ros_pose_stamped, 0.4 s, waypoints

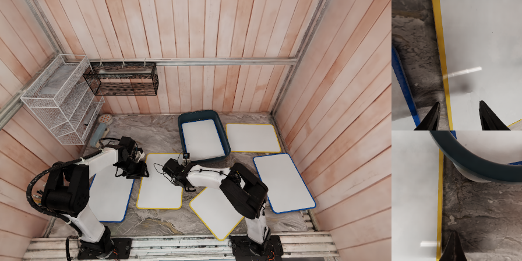R 291 -19 25, 47 0 -88, -3 -100 -1, 0. L 304 200 27, 1 -33 -94, -5 -94 33, 50. Camera -114 -60 881, 64 -1 -77, -2 -100 0
right_pose: {position: {x: 0.2910, y: -0.0186, z: 0.0250}, orientation: {x: -0.970, y: 0.016, z: -0.241, w: 0.002}}
right_gripper: {position: 0.0000}
left_pose: {position: {x: 0.3036, y: 0.2002, z: 0.0267}, orientation: {x: 0.986, y: -0.022, z: 0.011, w: 0.166}}
left_gripper: {position: 0.0498}

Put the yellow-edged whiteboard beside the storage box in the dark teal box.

right_pose: {position: {x: 0.2870, y: -0.0209, z: 0.0097}, orientation: {x: -0.972, y: 0.014, z: -0.234, w: -0.009}}
left_pose: {position: {x: 0.2985, y: 0.2021, z: 0.0134}, orientation: {x: 0.986, y: -0.015, z: -0.010, w: 0.163}}
